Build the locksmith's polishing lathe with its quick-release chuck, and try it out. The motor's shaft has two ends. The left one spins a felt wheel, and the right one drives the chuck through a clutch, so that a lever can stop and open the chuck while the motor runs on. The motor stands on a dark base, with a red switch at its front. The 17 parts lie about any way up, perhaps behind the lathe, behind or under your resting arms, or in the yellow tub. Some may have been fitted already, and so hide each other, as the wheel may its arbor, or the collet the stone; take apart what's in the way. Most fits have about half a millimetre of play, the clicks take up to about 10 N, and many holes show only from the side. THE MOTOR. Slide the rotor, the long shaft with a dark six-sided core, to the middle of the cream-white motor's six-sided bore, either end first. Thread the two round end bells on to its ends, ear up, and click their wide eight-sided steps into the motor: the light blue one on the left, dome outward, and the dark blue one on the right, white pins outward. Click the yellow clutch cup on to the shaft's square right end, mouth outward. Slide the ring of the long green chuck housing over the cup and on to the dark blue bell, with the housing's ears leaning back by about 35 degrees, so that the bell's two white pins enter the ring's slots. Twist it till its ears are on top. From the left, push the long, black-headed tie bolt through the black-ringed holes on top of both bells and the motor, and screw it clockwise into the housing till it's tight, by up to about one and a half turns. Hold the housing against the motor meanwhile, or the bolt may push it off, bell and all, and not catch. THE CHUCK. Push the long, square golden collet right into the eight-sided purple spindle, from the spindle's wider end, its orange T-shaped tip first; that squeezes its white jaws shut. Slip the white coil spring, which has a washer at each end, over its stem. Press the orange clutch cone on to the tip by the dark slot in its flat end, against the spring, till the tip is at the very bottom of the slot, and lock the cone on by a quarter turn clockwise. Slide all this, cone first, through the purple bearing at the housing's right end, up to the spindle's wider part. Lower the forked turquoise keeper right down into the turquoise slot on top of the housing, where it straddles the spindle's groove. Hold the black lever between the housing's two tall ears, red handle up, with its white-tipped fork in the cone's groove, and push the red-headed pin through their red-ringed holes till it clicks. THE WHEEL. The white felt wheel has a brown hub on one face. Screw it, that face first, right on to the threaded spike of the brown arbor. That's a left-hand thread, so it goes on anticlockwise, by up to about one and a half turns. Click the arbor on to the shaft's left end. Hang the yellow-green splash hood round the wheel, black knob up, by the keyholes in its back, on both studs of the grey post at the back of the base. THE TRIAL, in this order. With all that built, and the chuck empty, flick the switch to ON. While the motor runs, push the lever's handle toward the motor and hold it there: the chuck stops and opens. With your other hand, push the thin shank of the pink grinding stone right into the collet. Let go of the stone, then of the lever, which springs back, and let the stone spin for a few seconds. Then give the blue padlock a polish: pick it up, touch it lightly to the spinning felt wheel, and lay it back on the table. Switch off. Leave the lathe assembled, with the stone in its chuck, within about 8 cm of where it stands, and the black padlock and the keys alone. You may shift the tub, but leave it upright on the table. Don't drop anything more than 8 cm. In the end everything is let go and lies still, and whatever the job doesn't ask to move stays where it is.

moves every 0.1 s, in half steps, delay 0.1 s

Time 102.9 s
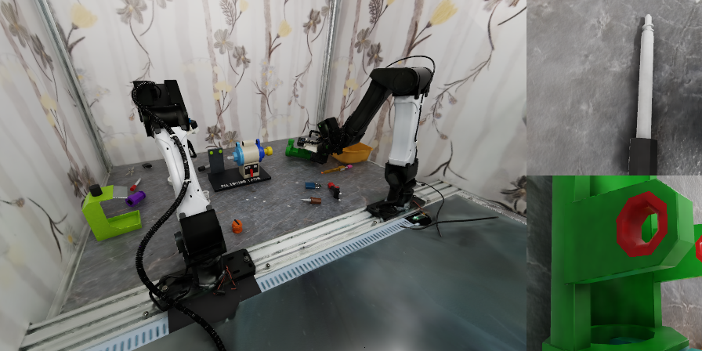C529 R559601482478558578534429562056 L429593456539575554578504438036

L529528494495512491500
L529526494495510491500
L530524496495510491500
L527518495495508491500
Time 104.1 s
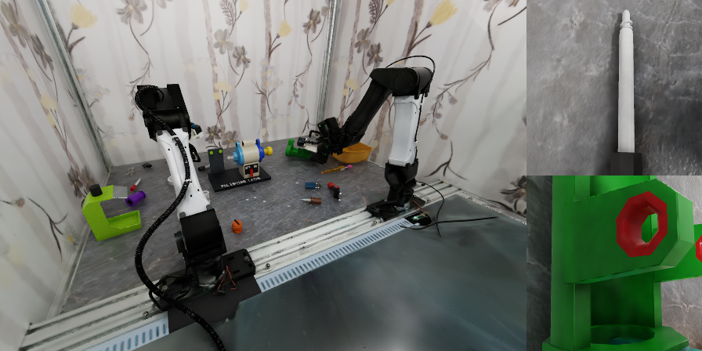C529 R559601482478558578534429562056 L433598455544575550574501433036

L504496499
L503496500
hold
hold
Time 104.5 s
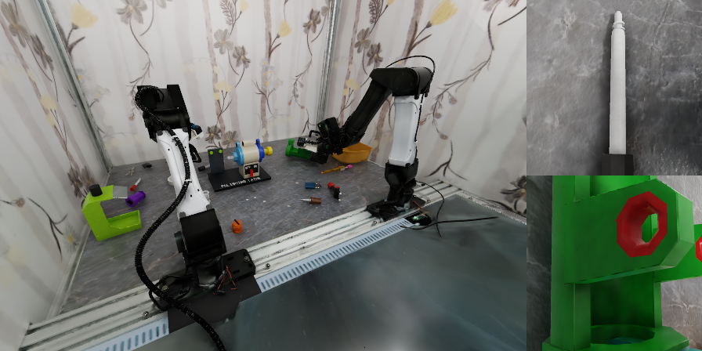C529 R559601482478558578534429562056 L434598455545574549574500433036

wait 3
L496520498
L495536497
L493548495498500501500
L495544497
L498540504
L504538507
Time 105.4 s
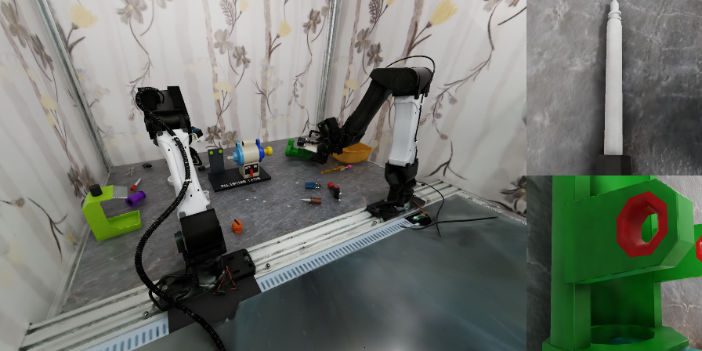C529 R559601482478558578534429562056 L434602455546574549574499433036

L505536509
L509536511
L508534509
L505534509
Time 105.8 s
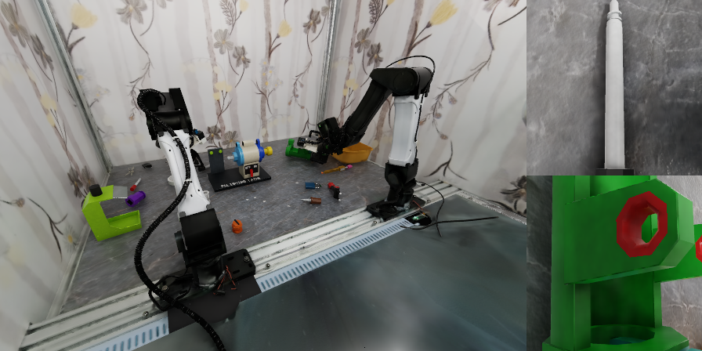C529 R559601482478558578534429562056 L436605456546574549573500432036

L502534506
L499534506
L498528504
L497526500
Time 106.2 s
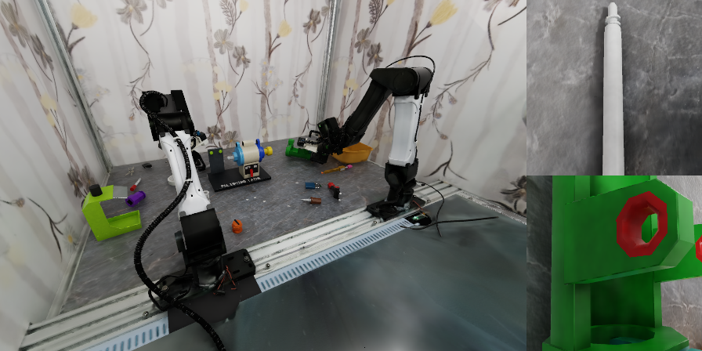C529 R559601482478558578534429562056 L437606457546574549573500432036

L496522498
L494520499
L495522497
L495522497
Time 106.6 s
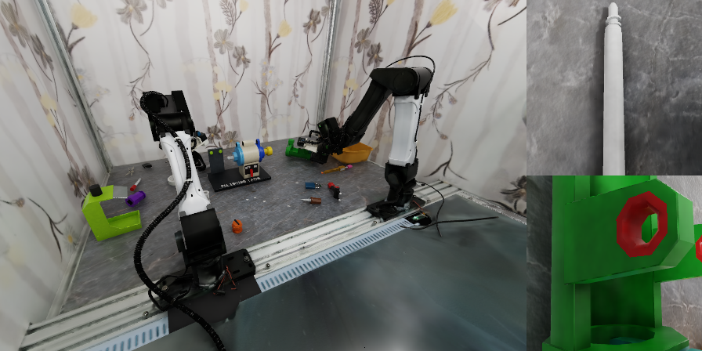C529 R559601482478558578534429562056 L437607458546574550573500432036

L495520497497498503463
L496516498497498503463
L494510499497498503481
L496508498497498503481
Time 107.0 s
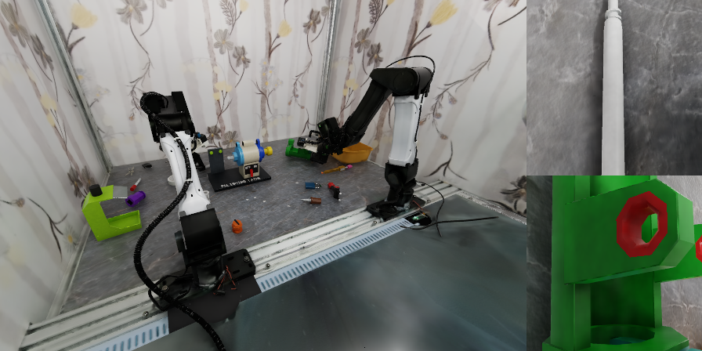C529 R559601482478558578534429562056 L437608458546574549573500432020

L496508498497498503481
L496508498
L496508498
L496508498
L496508498
L496508498
L496508498
L496508498
L496508498
R496468495494492499490 L497480497
R491438492489486499490 L499454496498502501490
R483436488482474500490 L501428494
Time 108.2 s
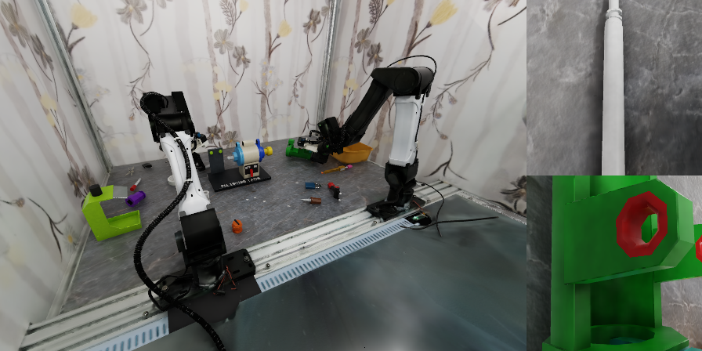C529 R560600481478561576531431565056 L437608458546574549574499432020

R471444490481466503490 L502404493502504499490
R468470487478464502490 L507384486505508496490
R471490480476464499490 L510366478507510496490
R469488479477466501490 L514354470510514497490
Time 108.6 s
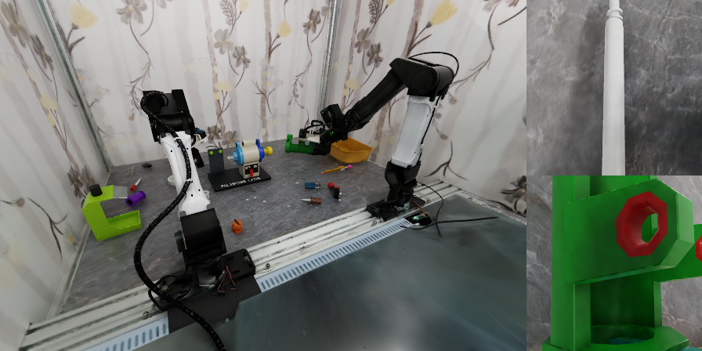C529 R558594480468569565521438576056 L436602456545577545573497432020

R473480489487474503490 L514366473510512497490
R471474493490476506490 L514354467513514497490
R471472493490476506490 L516348460515516496490
R469468494488472507490 L520340452515520496490
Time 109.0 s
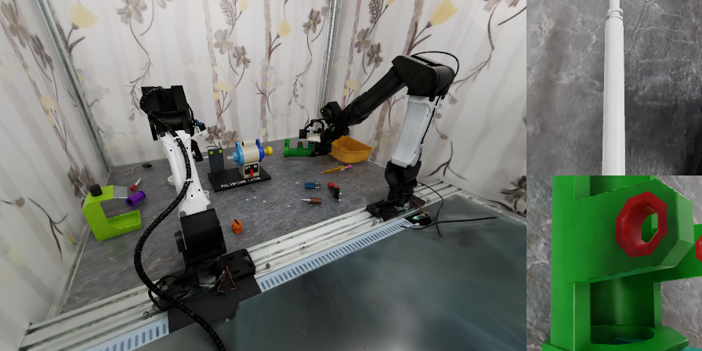C529 R556594477463575555512445583056 L437594453546578541571496429020

R473472499492478506490 L520358462516516494490
R477480498495484507490 L523380471516514494490
R478488492491482505490 L529384457515518490490
R475484492488478505490 L535374445515522490490
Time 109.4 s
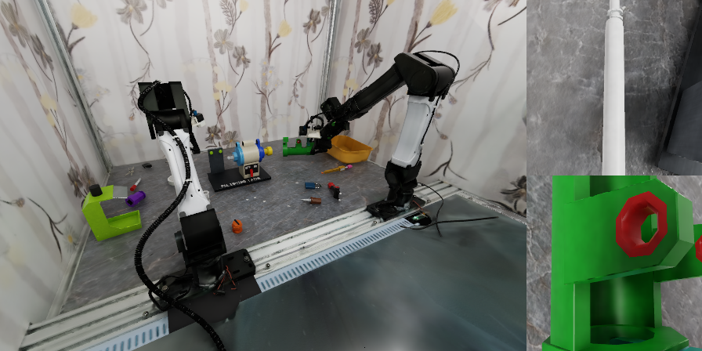C529 R554592476458578547504450587056 L437584449548579538566496425020

R471478496487474506490 L537358435518526490490
R473484496490478506490 L535370448518520490490
R479496494490484506490 L533386462519516489490
R480500488485482504490 L542402447520520486490
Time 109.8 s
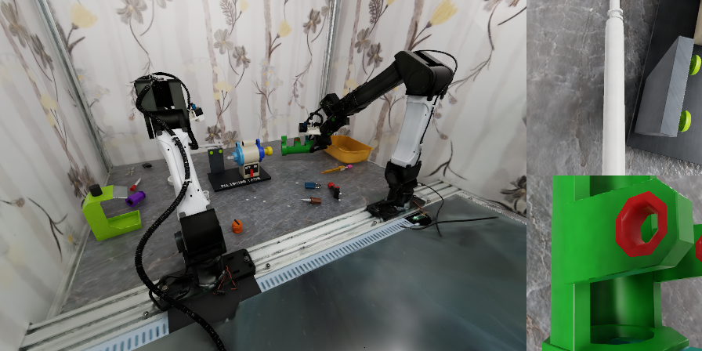C529 R553589476455579540498454589056 L438577443550580534560496420020

R475494489483476504490 L549412425520526483490
R471486490481472505490 L554412405519532482490
R470484486481470505490 L550436414523530484490
R474490478477468504490 L548466429524526482490
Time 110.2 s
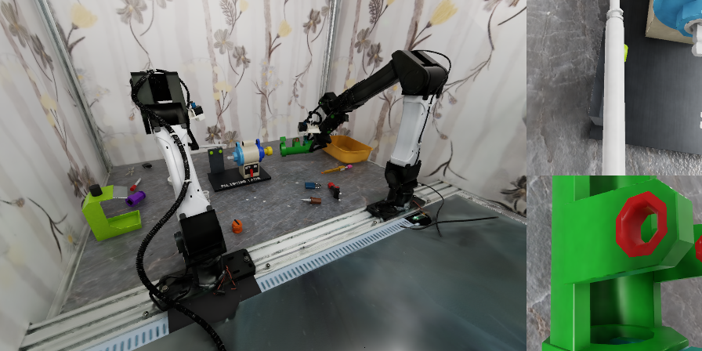C529 R551588475452582530488460591056 L441574431556578528549495413019

R475494474477470504490 L545490444523522484490
R480498475478476505490 L533484470525518487490
R476496471474470503490 L522462492528510490490
R472492469470464504490 L517442502528506490490
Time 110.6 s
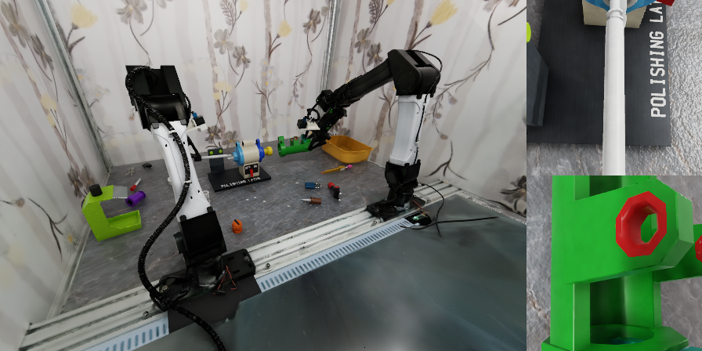C529 R549586473450585517477468592056 L445582423562575522541493409019

R465490467471468506490 L517436502524502491490
R464494460474474506490 L518436500521500491490
R467500454477480504490 L517436499518500490490
R470500460480484504490 L517436499517500489490
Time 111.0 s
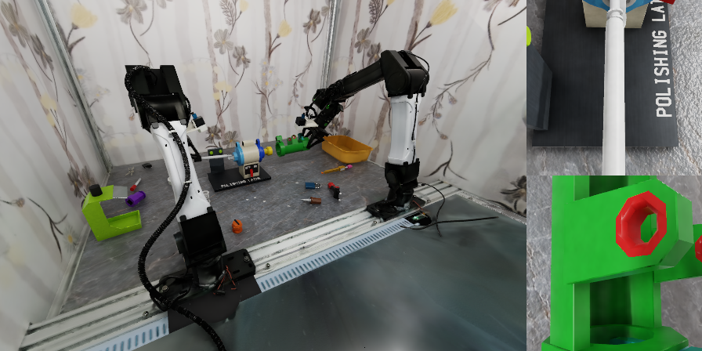C529 R546585472449586505467475591056 L445581424562575523539496408020

R465500464482486507490 L517442499515500487490
R465498467482486507490 L516456500511498488490
R464498470484488506490 L513470503508498491490
R463498471485488507490 L508486504503500495490
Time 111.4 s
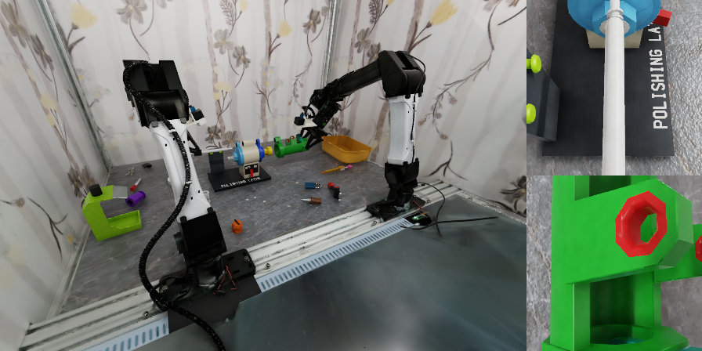C529 R544585470449586500463478590056 L447575423564572528539501408020

R470500470485490507490 L504496502
R475500474487492506490
R479500478487492506490 L500504503
R479500481490492506490 L498506501
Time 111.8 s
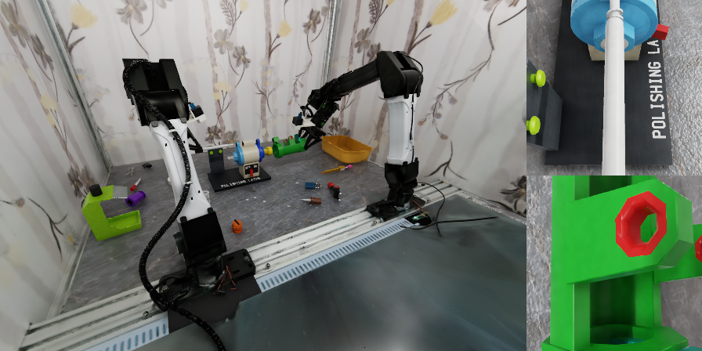C529 R542584469450586498461480590056 L448573424565570529540501408020

R479502481490494506490 L498506501
R481502480490494506490 L498508501
R483502483490494506490 L498508501
R488500489493496504490 L498506501
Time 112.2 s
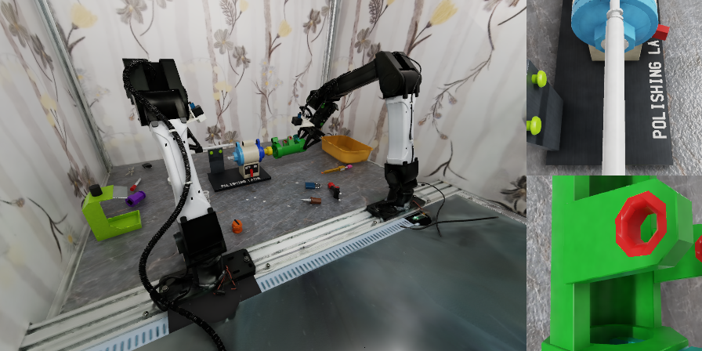C529 R540585467448585494460482590056 L447573424565570529540501408020

R496498495 L498506501
L498508501
L500508500
L499508498
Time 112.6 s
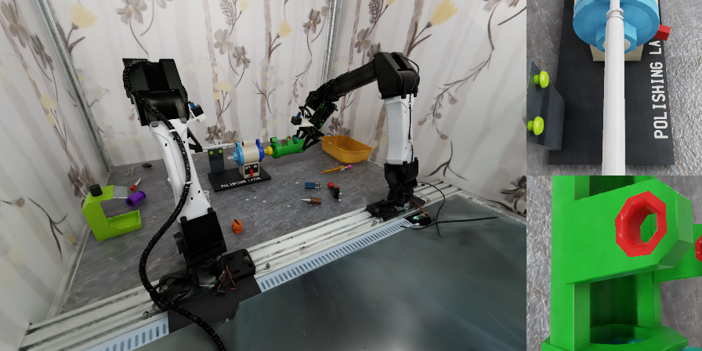C529 R539584466447585492459483590056 L447573424565570530540502408020

L499508498
L499508498
L500506500
L499506498
hold
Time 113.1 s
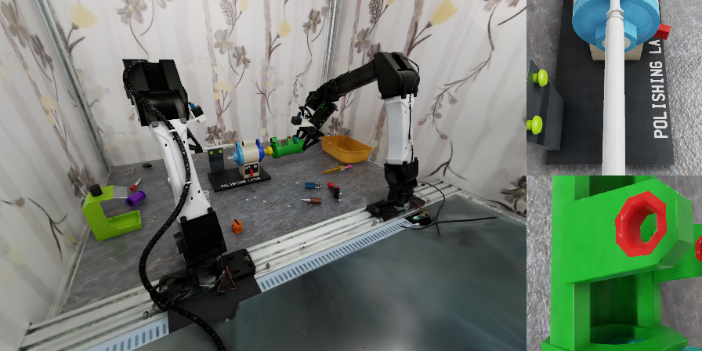C529 R539584466447585492459483590056 L447573424565570529540501408020

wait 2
R498496501501502504490
R497494503502502506490
R496494501502502506490
R496496498
R493498495
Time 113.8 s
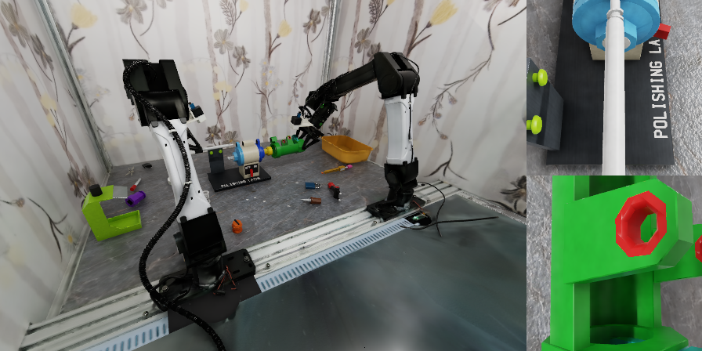C529 R539584467447584492459482589056 L447573424565570529540501408020

R488500492
R489500491
R487500487
R486502486
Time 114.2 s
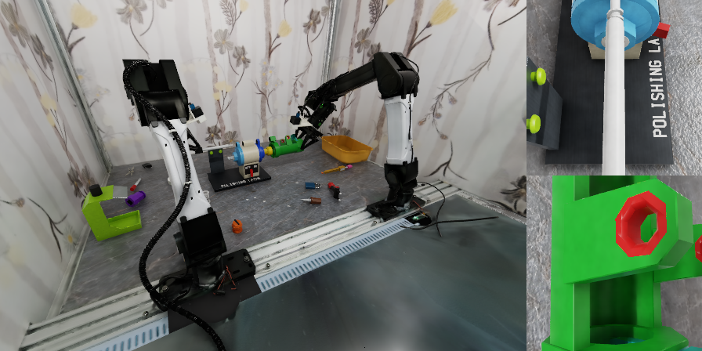C529 R537584467446584493459481589056 L447574424565570529540501408020

R490502488
R488502486
R488502486
R490502488
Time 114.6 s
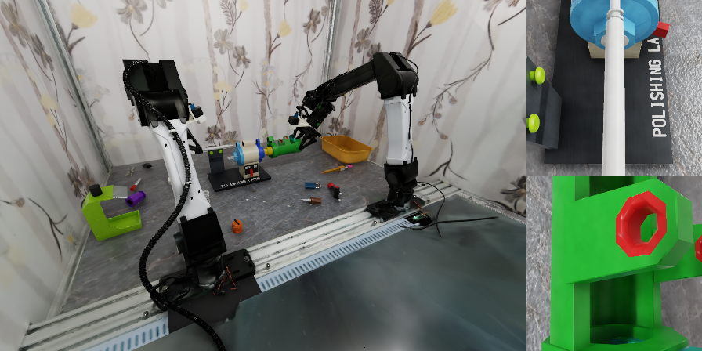C529 R535584465446584492459481589056 L447574424565570529540501408020

R490502488
R491502489
R491502489
R489502491
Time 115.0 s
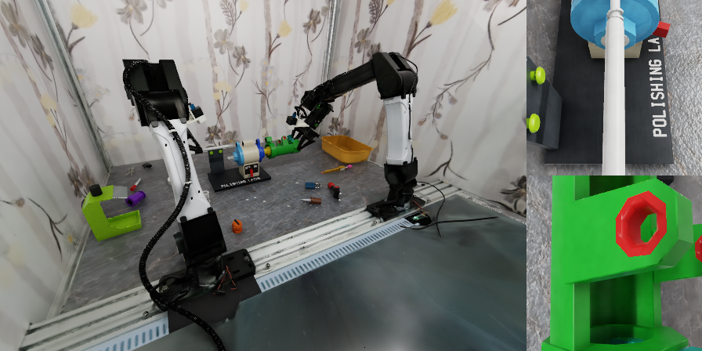C529 R533584464445583492458482589056 L447574424565570529540501408020

R489502491
R489502491
R491502492
R491502492
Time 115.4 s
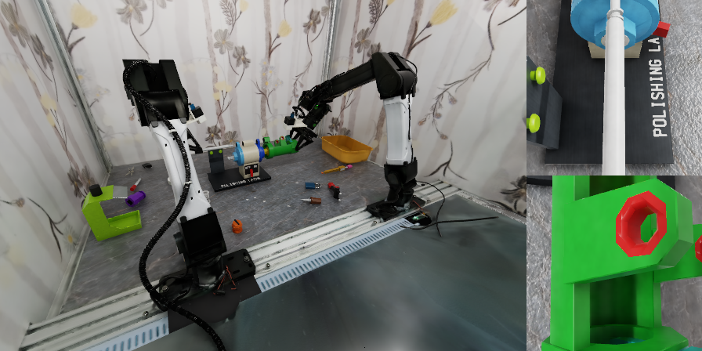C529 R531584463445583491458482589056 L447574424565570529540501408020

R492502496
R492500496
R489500496
R486500496
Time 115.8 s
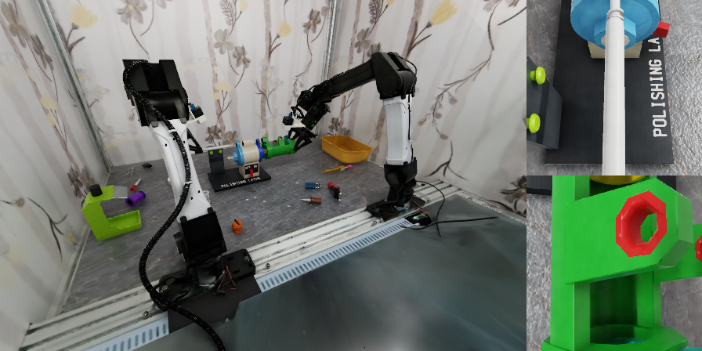C529 R529584462445583491459482589056 L447574424565570529540501408020

R487500497
R486500496
R485500497
R485500497
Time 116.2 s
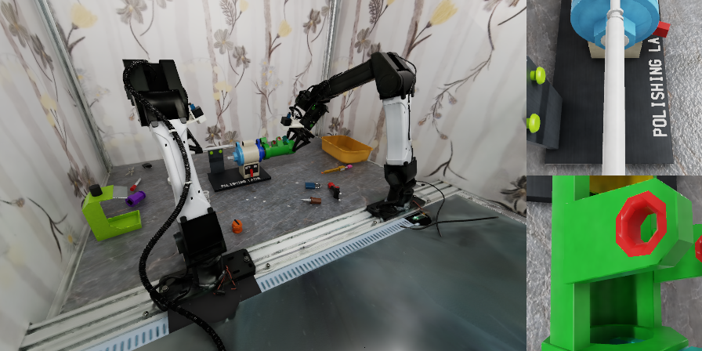C529 R528584461446583491459483590056 L447574424565570529540501408020

R479498494
R475498492
R477498491
R484498493
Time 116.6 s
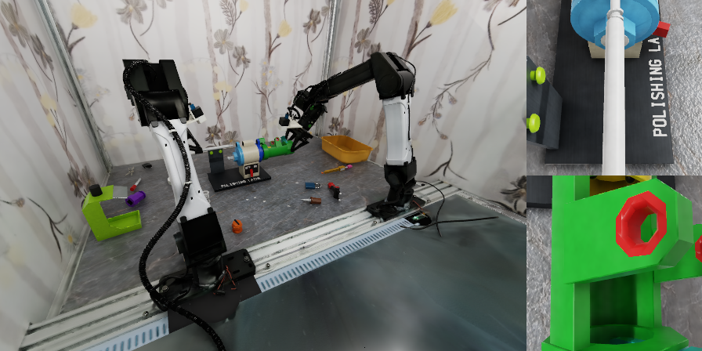C529 R526584460446584492460482590056 L447574424565570529540501408020

R490498498
R493500498
R493498498
R493498498
R493500498
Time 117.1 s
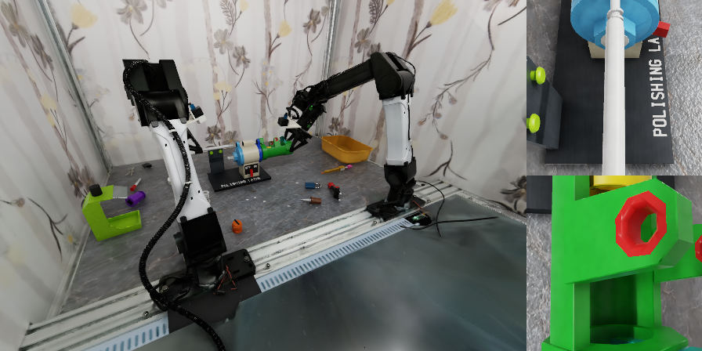C529 R525584460446584493460482590056 L447574424565570529540501408020

R496500498
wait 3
R487494490498496507490
R477488485496494511490
R471484480496492514490
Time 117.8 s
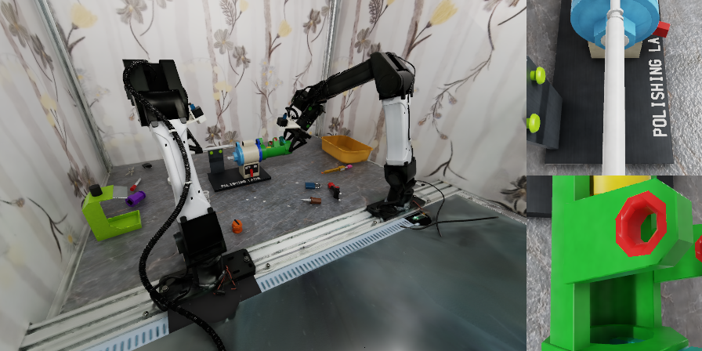C529 R524584460446584493460481589056 L447574424565570529540501408020

R468480477494490515490
R464480475496488517490
R465480474505488522490
R465478474517488527490
R466478471527488532490
R464476473533488533490
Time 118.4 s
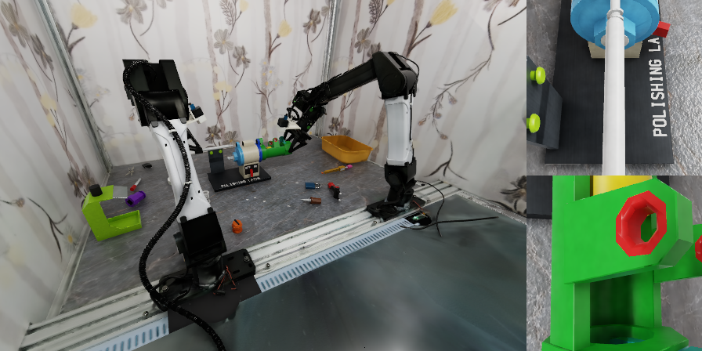C529 R525584459441581499462474589056 L447574424565570529540501408020

R464474473536486530490
R466474471537484529490
R466474471537484529490
R466474471538482530490
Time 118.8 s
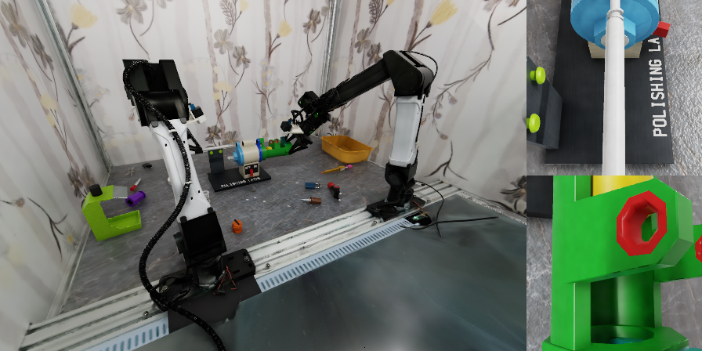C529 R525584459435575514466455582056 L447574424565570529540501408020

R467474470540482529490
R466474469540480529490
R466474469541480528490
R466476469541478528490
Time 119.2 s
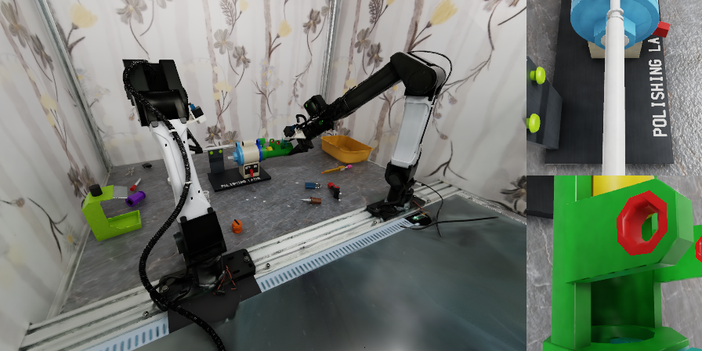C529 R525584459429565527471438573056 L447574424565570529540501408020

R466474469531478521490
R466474469521478516490
R467474467512478511490
R467476467509480511490
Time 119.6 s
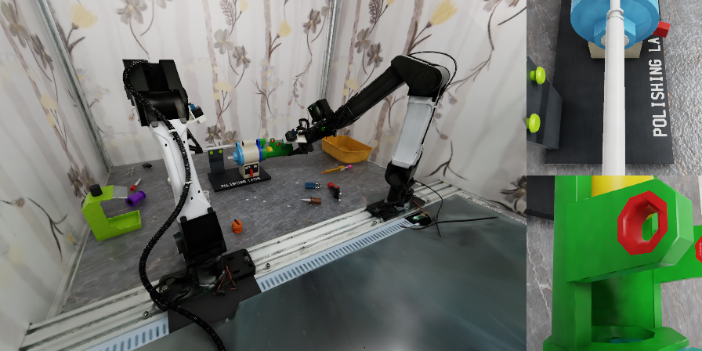C529 R525584459426559533473429566056 L447574424565570529540501408020

R469478466508480509490
R469476466506480510490
R469478466506480510490
R469478466506480510490
